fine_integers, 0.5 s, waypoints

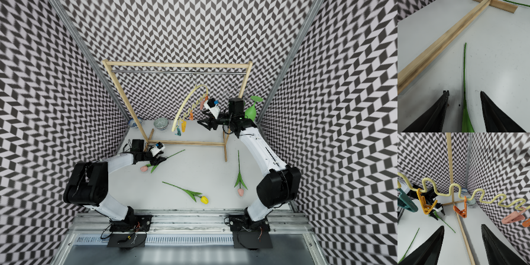R 429 -67 346, 38 89 -25, 92 -38 7, 65. L 365 195 51, 38 -64 -66, -85 -52 1, 59. Camera -40 -53 795, 63 1 -77, 0 -100 -1
42914,-6703,34587,-16966,-12084,-13787,6481,36475,19527,5081,22185,-12379,9856,5890

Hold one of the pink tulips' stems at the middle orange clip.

42913,-6703,34588,-16963,-12083,-13799,6460,36123,19773,2854,22380,-12178,10016,3134
